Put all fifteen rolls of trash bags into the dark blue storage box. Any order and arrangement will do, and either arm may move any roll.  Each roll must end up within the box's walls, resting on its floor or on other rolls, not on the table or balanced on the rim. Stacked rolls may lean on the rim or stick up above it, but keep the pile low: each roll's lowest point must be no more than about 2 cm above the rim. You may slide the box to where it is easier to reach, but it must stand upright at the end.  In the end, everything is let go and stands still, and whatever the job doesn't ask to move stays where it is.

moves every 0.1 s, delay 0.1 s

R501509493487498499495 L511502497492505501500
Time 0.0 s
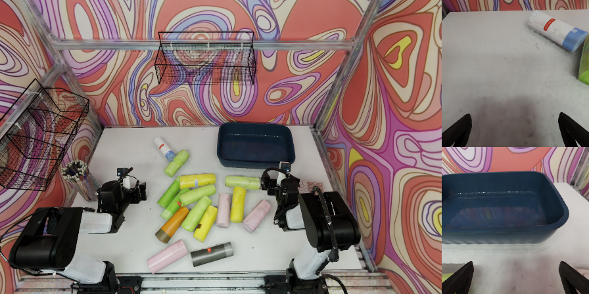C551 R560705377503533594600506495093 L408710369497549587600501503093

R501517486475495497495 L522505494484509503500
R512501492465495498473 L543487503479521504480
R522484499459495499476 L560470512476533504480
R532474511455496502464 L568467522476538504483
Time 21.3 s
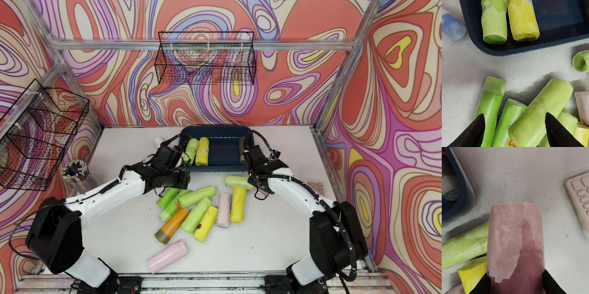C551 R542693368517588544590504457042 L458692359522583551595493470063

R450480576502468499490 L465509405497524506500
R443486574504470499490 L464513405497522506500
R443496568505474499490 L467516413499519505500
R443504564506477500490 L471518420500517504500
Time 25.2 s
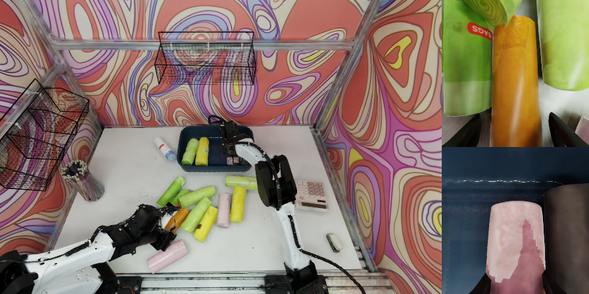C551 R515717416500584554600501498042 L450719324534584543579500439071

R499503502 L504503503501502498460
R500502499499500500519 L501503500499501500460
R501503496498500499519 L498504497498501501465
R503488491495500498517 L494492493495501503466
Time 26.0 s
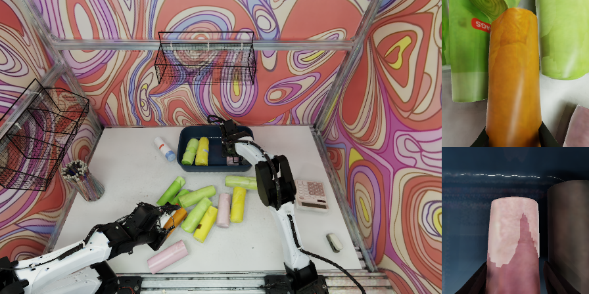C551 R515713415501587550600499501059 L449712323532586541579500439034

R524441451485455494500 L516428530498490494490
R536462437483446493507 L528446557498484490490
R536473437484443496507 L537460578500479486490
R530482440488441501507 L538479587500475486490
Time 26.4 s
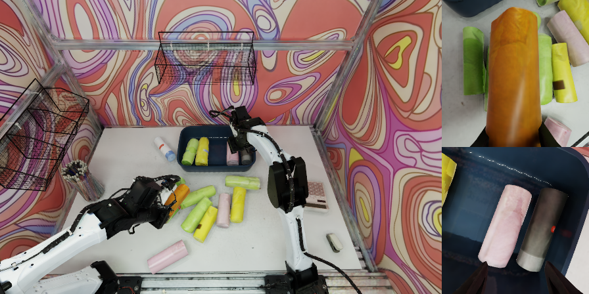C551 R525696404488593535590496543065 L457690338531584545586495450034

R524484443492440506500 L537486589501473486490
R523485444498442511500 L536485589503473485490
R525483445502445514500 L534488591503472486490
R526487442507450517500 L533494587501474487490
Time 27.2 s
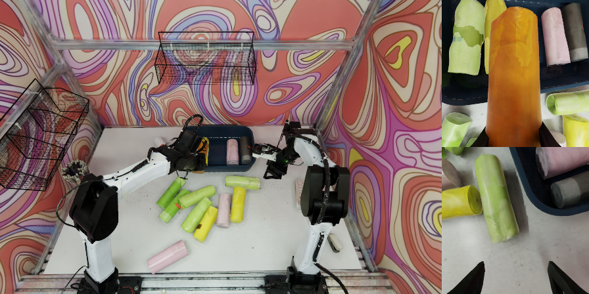C551 R547700377455589508530506595069 L479693385525582552597477491034

R487490488507488509500 L515500546501491495490
R490483495505493507500 L504500526500494497490
R491483494503496506500 L498499516500496499490
R492483493501498506500 L495499510
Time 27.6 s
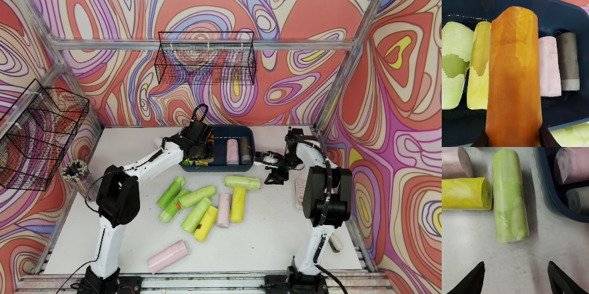C551 R546702374450586508518502598069 L486693397524581554596472498034

R492484492501498505500 L496498510
R494486492500499504500 L496499510
R496491493499499503500 L497499511
R498498494497500502500 L497499509
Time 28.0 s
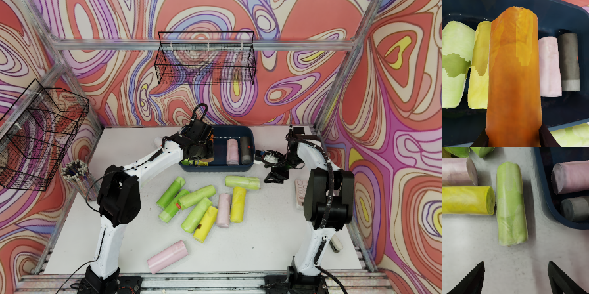C551 R544698374447584509516499599069 L485693398524581554596472499034

R499502496 L498499506
R500502499 L499499503
R500502500 L501499501
R501502501
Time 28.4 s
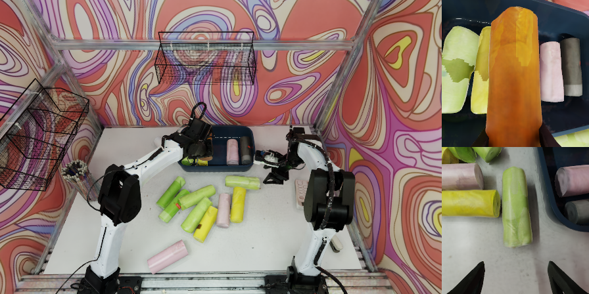C551 R544697372445583507516502599069 L484693399523581554596473501034

R501502502
R501502502
R500502502
R501502502
R501502502
R501502502
R500502502
R501502501
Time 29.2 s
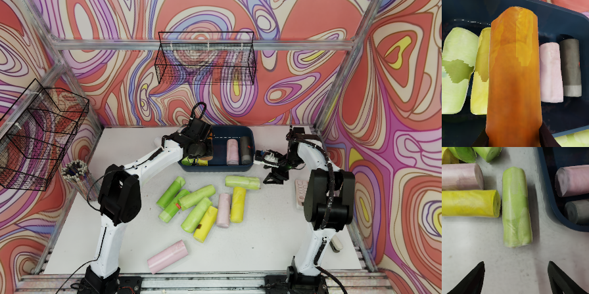C551 R544697372445583507516502599069 L484693400523580555596472500034

R501502501
hold
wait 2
R490506507502501499500 L502506507499500500490
R481511513503502499500 L503512514498500501490
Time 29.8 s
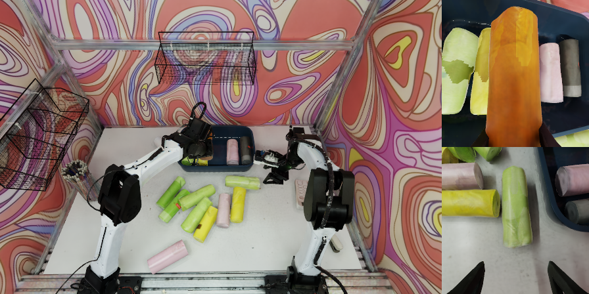C551 R544698372445583507516502599069 L485693400523580555596472500034

R468524514503501499505 L509523526498499500490
R459536512503498499505 L511533531498499500490
R468546506501498498500 L508540525499499499490
R481548504501498498500 L506542516500499498490
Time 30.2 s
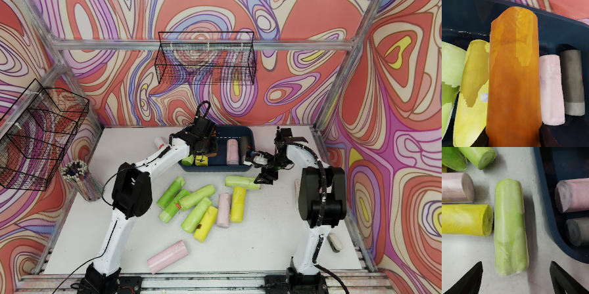C551 R533704375445583508514500599073 L489700409523579556596471501034

R495541503 L502535507
R501535502501501498500 L502528504501500498490
R502527500 L500525501
R502523499500501499500 L499524499499500499490
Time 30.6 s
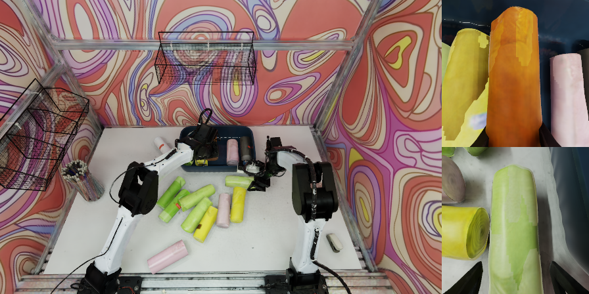C551 R530717375446584506512501599073 L489710411523579556596471501034

R503516497499501499460 L498519497498500500490
R502510496499500499460 L498513497
R502506494498500499460 L498510496497500501519
R502505491497500500463 L497510495497500501519
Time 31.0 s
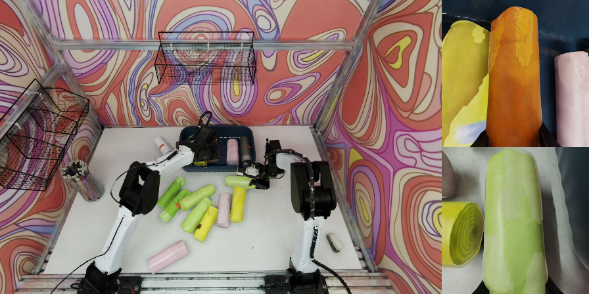C551 R530720375446584506512501599037 L490713412523579557596471501035

R502489488495500499464 L495500486496500502517
R503473485494500499464 L492490477495500502500
R505453484492502498490 L487469464495501502500
R506435487493505497490 L483445454497501502500
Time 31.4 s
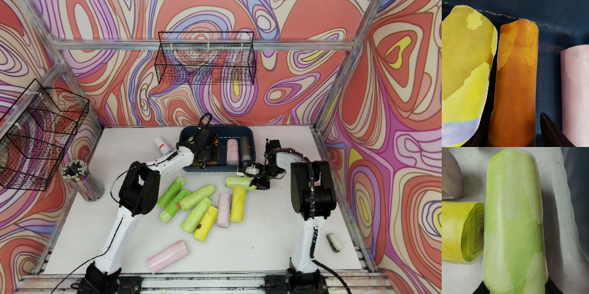C551 R530718372446584500512508599037 L488715408522581554596473502052

R507420494493519490490 L476428451503508500500
R508414497491532482490 L470424451509514498500
R500426506492543480490 L460445442510521500500
R491440513494549480490 L454464439511526502500
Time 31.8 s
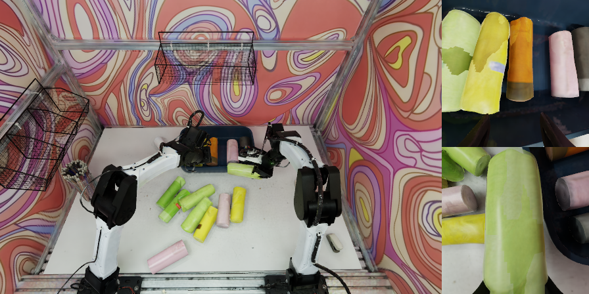C551 R532696376455589507531508595037 L480698394525580555596473496052

R481461524499553486490 L445483437510528504500
R478473536505556490490 L444490436509530505500
R475490543509556495490 L446493437509529504500
R472500548512555499490 L447495436509528504500
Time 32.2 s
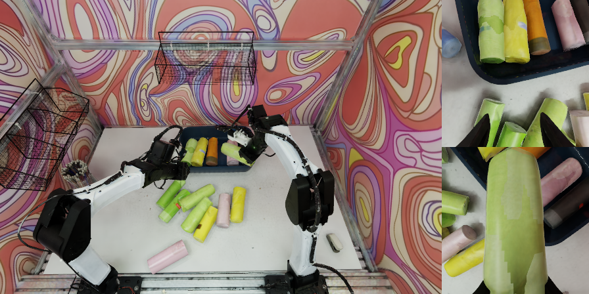C551 R523682383475594522569502572037 L458694373532578553594479475052

R471507545515552503490 L450501439508524503500
R470507544518549506490 L453508442506521503500
R471509541519544508490 L468515455503517502500
R472513540519541509490 L481519465501515501500
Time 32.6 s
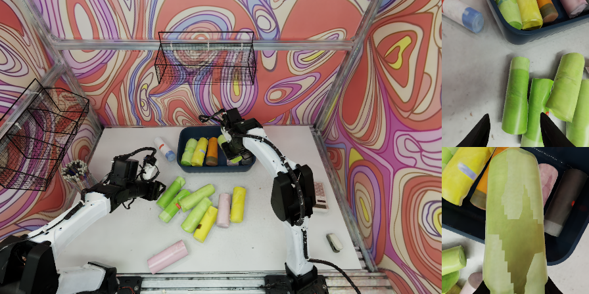C551 R510689392491592538595497531037 L436695355536576554590486460052

R478513536517533508490 L497514478500513500500
R482512532515526507490 L504507485500510499500
R491500525513518505490 L508498491502508498500
R496491521512512503490 L507498492501506497500
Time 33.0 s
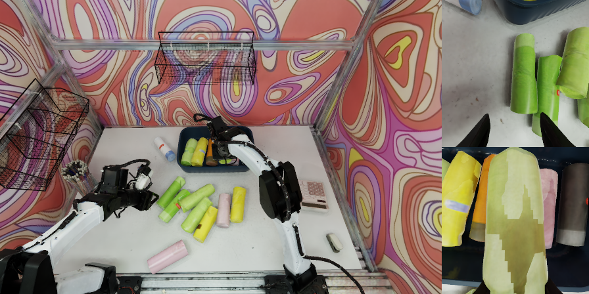C551 R504697397497589545600499508037 L434699352538577551588487454052

R499484517511507502490 L507498492501505497500
R499484515510505501490 L506498492501505497500
R498485514510503501490 L505498494501504498500
R499485513509503501490 L503498496
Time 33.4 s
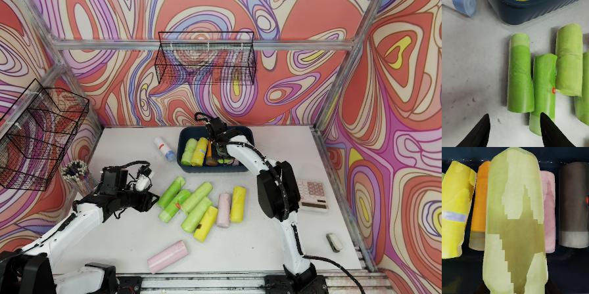C551 R504698399499588548600501501037 L435699350542575551586486450052

R498486511508502501490 L501500498
R499489507505501500490 L500501498
R499492504503500500490 L499501499
R499493501
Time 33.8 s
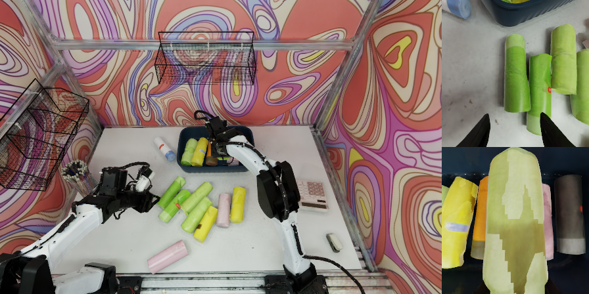C551 R504696401500585553600501499037 L436699350543575550585485449052

R500496500
R500497499
R500497499
R500497499
R500497499
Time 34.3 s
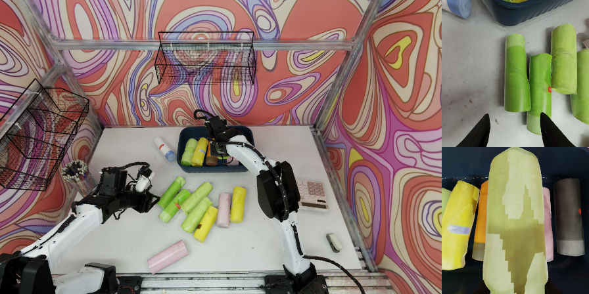C551 R504695402500584554600501499037 L436699350543575550585485449052

R500497499
R500498499
R500498499
R500498499
R500498499
R500499499
R500499498
R500500498
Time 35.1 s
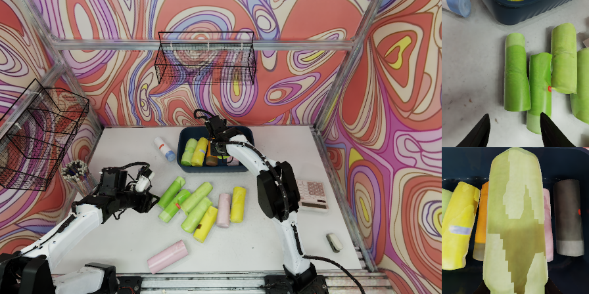C551 R503695402500584554600501499037 L435699350543575550585485449052

R498503509502500501490 L504500515501497501500
R495507520503499502490 L509500529501496502500
R493525524504499503490 L520507547499496503505
R492548526503499503490 L531511559498497504505
R496569516 L530520552498498503500
R501579508495500499490 L525528540499498503500
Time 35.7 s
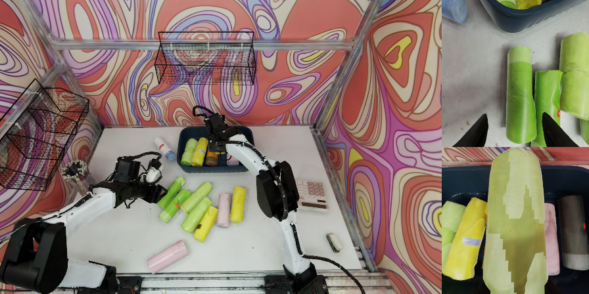C551 R500694407496580560600505501037 L442703361540579546586486450057

R503569503495501498490 L514533518499498502500
R502554504497501499490 L509535505
R503544504 L506529500500498501500
R504543502497501500490 L504528497
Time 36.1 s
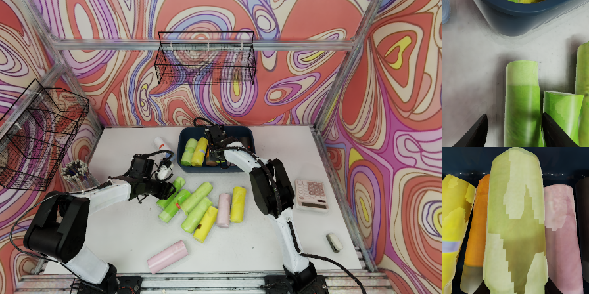C551 R501709407497582557600503501037 L446713366538582544586486451057

R505540500496501499490 L504520499499499501460
R505536498495501498490 L503514498498500500460
R506534496495501498519 L502510497497500501461
R507533495494501497519 L501511494496500501466
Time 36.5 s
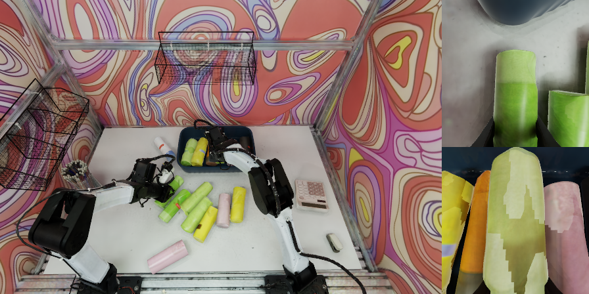C551 R500711407496582558600503501037 L446718365537582543586486451034

R509520491492501496517 L496498489494499502466
R511506487491501495500 L491485484492498503466
R512484488491503496500 L484465484491495504490
R511462491494504498500 L479448489493492505490
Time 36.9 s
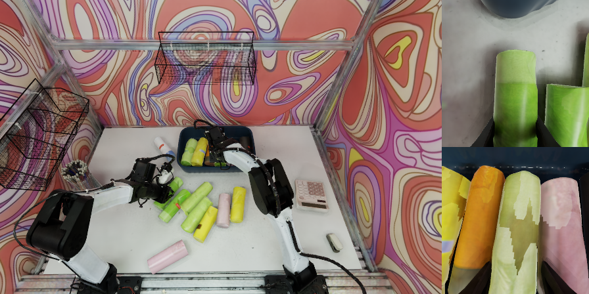C551 R501710406498583555600502501054 L445716363536584540587485452034

R506456473496509500500 L469434505498489505490
R503460452498514501500 L462431512499487505490
R501476429496517502500 L455440522497483506490
R494492415495518502500 L453448528495481506490
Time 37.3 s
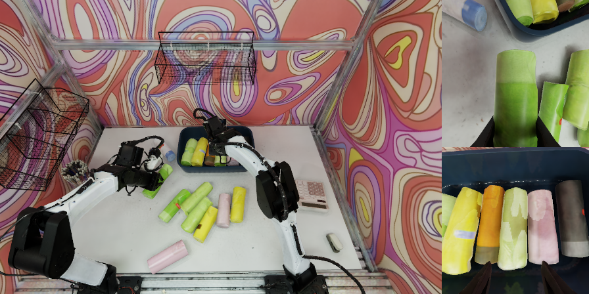C551 R500691397500582557600505493054 L435691368528584546592489463034

R495507411493519502505 L464455542496479506490
R499512413493522502505 L475462553496477506490
R502513415494524502505 L509479557498477505490
R503511416495525502500 L535490556500478505490
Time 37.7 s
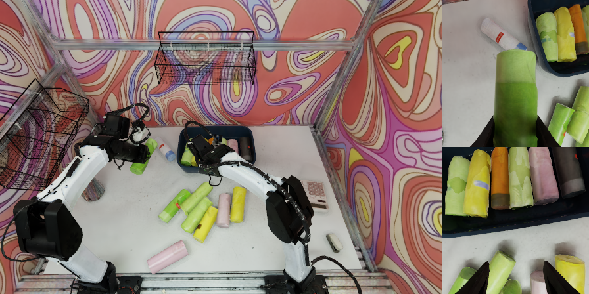C551 R494688367502585553598510481060 L426674387514584552598494483034

R502511417495524502500 L561510545501482504490
R502513418495524502500 L572523539502484503490
R501515419496521501500 L559537531502485502490
R500517420496519500500 L545544530503486502490
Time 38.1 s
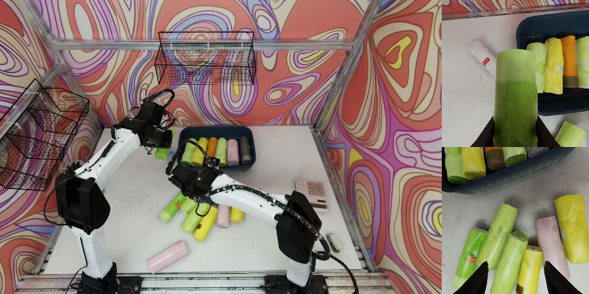C551 R488687343502587550594516468061 L447678398508584553599497490034

R500521426496516498500 L525540524503488502490
R501525433497514497500 L512532523504490502490
R506529451498512496500 L504515518505492501490
R510532466498511494500 L503503514506494501490
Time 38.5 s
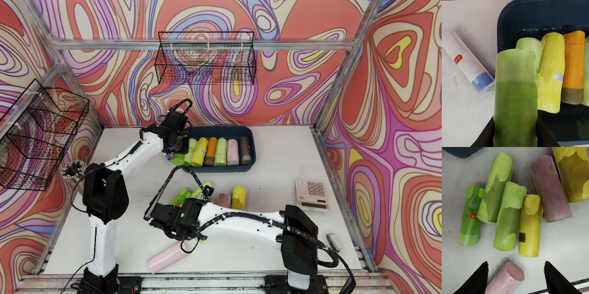C551 R480688319499588547590521461061 L456692402502586551600499498034

R513529485499509493500 L502499511505496501490
R514524496499507492500 L502500509504497501490
R515523500499505490500 L502500508503497501490
R515522501499504490500 L502500508503497501490
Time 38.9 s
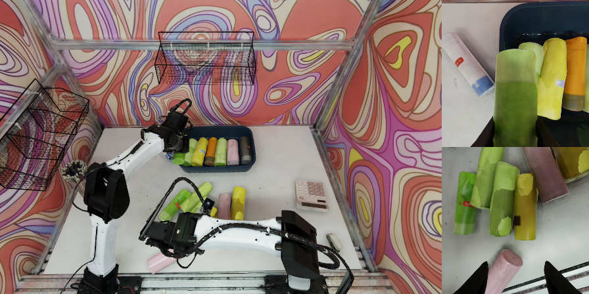C551 R480691312499589546587524456061 L456692403501585552600499500034

R514522501499503490500 L502501507503498501490
R514522501499503490500 L502502504
R513518500500502491500 L502502501
R510511500500501493500 L502502500
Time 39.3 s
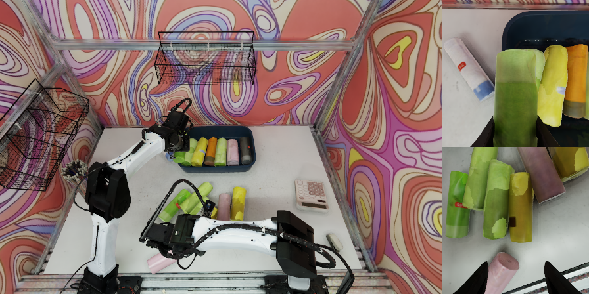C551 R481694312504589545587520454061 L456691405499583555600499502034

R506503501501501496500 L501503499
R503500502 L500503499
R501499502 L500502499
R500498501 L500502499
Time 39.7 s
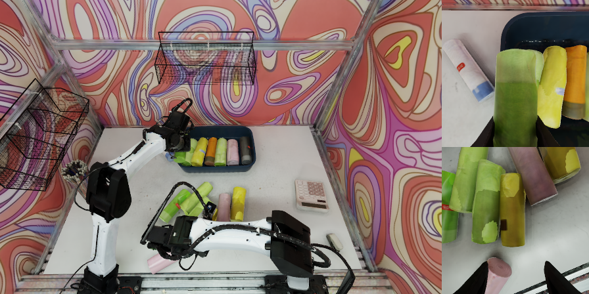C551 R483696312509589545587515453061 L456692406499583555600499502034

R499498501 L500501499
R499499500
R498499500
R498499500
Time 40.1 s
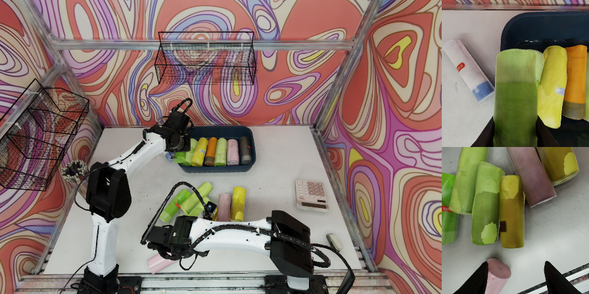C551 R484696312509588546587515453061 L456692406499583555600500502034

R498499500
R498499500
R498499500
R498499500
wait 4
R499506511498497499500 L501505507497501500490
R498513521497495498500 L503510515496501501490
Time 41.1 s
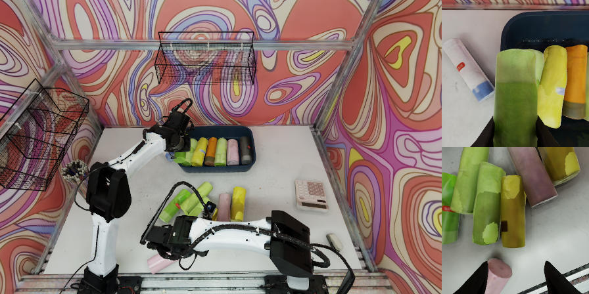C551 R483696312509588546587515454061 L456692406499584555600500502034

R501527535495495496500 L508516527497502500490
R503539542493496494500 L512520531499503499490
R503549530493496493500 L509522524502502498490
R501553516493496494500 L504523517503502497490
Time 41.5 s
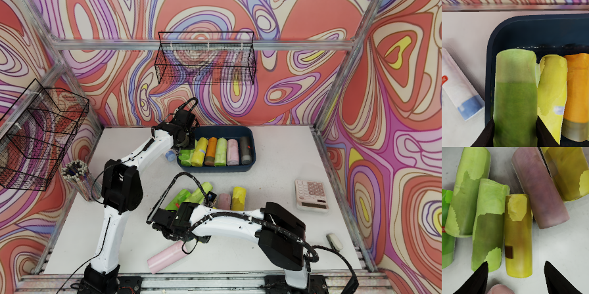C551 R485703325514589544587510452061 L460699414499585553600500501034

R499547503494496497500 L499519508503501497490
R497539496495497500500 L498517507503501498490
R498532495496498501500 L497510505
R499529494496498501500 L496505502500500499490
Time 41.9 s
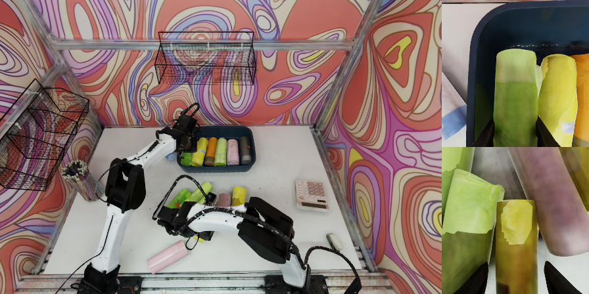C551 R486717327519589541588503453061 L462706416501584555600499500034

R500519495497498501460 L494504498499500500519
R500511496498499501460 L493504496498499501519
R502506495498499499460 L493493486496500501517
R505506494497499498465 L494479477496500501500
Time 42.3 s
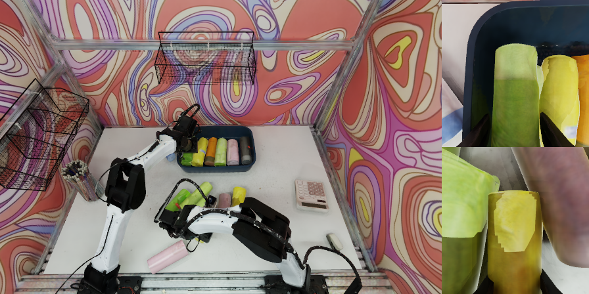C551 R486720327519589541588503453037 L462707416501584555600499500052

R509489493496499496465 L495464460497505501500
R513472493496498494465 L496449446499510500500
R512452498496495495490 L493446432502517499506
R509436505497491497490 L493450425505523497506
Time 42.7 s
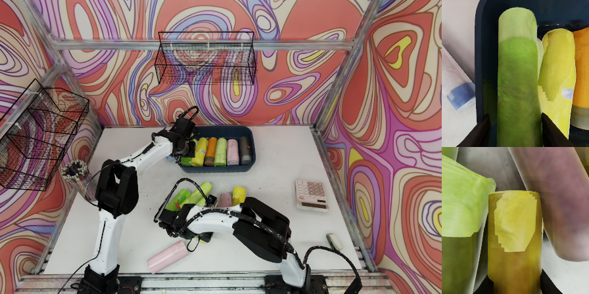C551 R488717327522589539589499453037 L460701403502586550600501496053

R512434528498486502490 L492465415503528498509
R517439549500482504490 L492476413502531498506
R526455566500480504490 L490486408498534500509
R525467572501478504490 L487493402495535501506
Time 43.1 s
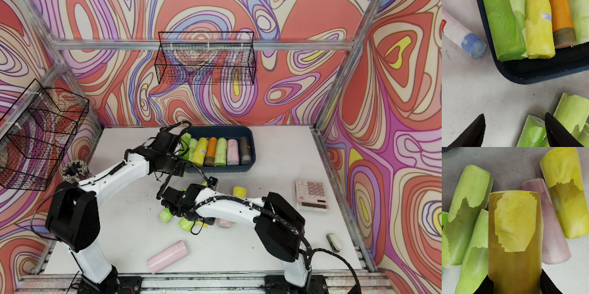C551 R492700338517590541592500461037 L454693375513587547596501473064

R522477572501475504490 L485496398494536501508
R521481572502473504490 L484499395493536501505
R521482573503474505490 L483501397494535501505
R522482574503475505490 L483503399494533501500
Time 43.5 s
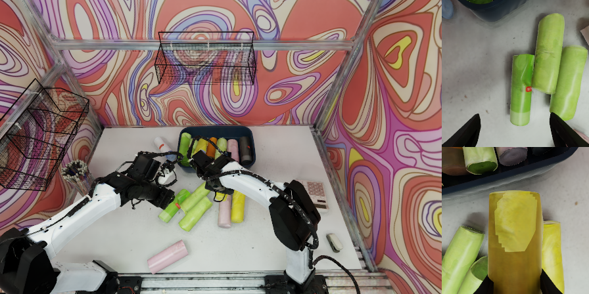C551 R508695364512591540597498476036 L447691340526590536580500440074

R523486575503477504490 L483506403495529501500
R524494574502479503490 L483508405496526501500
R523500568501482502490 L486512412497522500500
R521500563501485503490 L488515418497518500500
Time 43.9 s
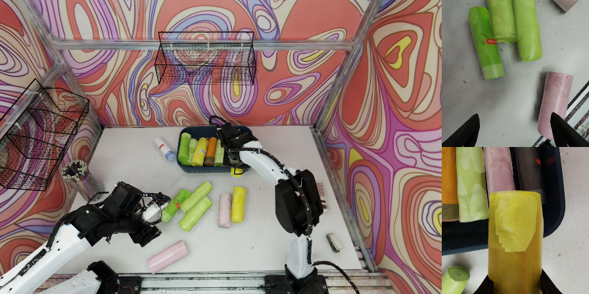C551 R520693385507591542599499487036 L443691316534589530563501422075

R512498550502487503490 L492519435496513501500
R506497537502489504490 L494520452496507501500
R498497519502491503490 L493517476496499502500
R492496510502492504490 L493510492498495501500
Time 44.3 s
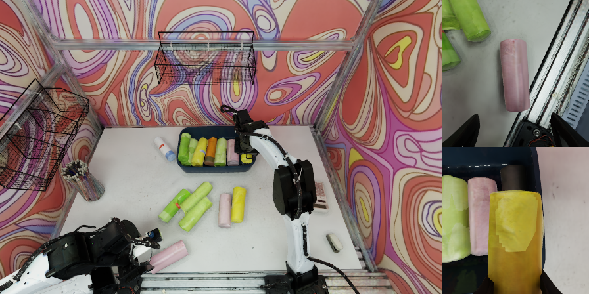C551 R529695401505591542600498492036 L443694294542589520543500410075

R489496505502494504490 L494504501499493500500
R489495505502495504490 L496503501500495500500
R490495505502496504490 L496503500500496500500
R489495506503496504490 L496503500500497500500
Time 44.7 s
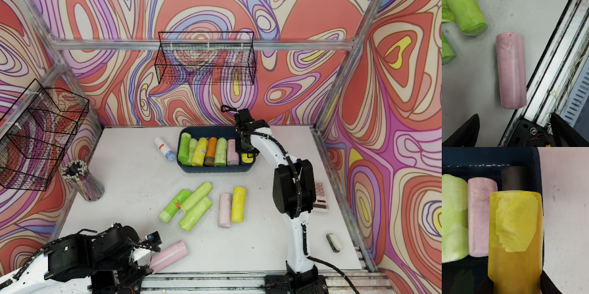C551 R528695401503591541600498496036 L443695294541589521547499412075

R491496505503497504490 L497503499
R493496505502498503490 L498502499
R495497504502499502490
R497498502
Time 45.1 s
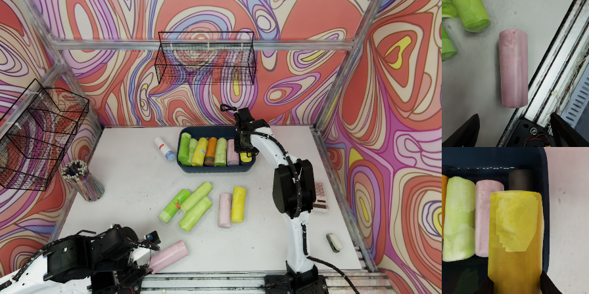C551 R527694402500591542600501498036 L442696294540589521548499413075

R498499501
hold
hold
hold
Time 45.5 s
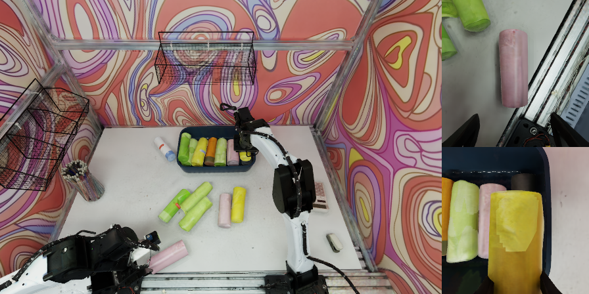C551 R526694403499590543600502498036 L442696293540589521548499413075

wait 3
R500506509499500499490 L517500510502500496500
R498511518 L533501519504500492500
R494520533502499500490 L547513527504500492500
R493528540504499500490 L554522532504499492500
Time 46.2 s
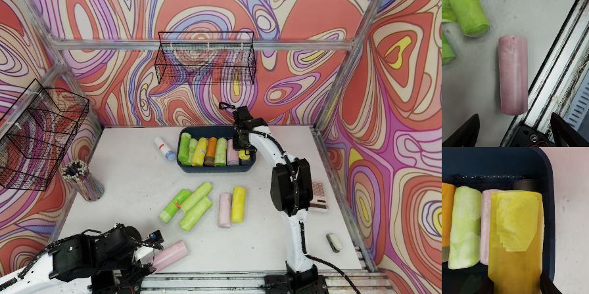C551 R525695407499590544600502499036 L446698295541588522548499413075

R498535527 L542531526503499494500
R500536514502500500490 L530534519504499494500
R503529503500500499490 L519529512504499493500
R504524502 L513523509503500494500
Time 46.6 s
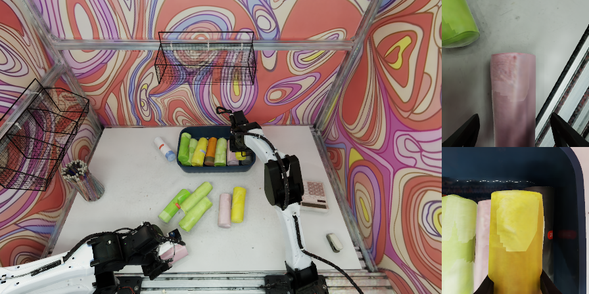C551 R522707413499590545600502500036 L453712300537590520549499413075

R504515502500500499490 L510517508503500495500
R504511500 L507514506502500497500
R504507498498501499519 L505509504501500498460
R505507497498501499519 L504504503501500499460
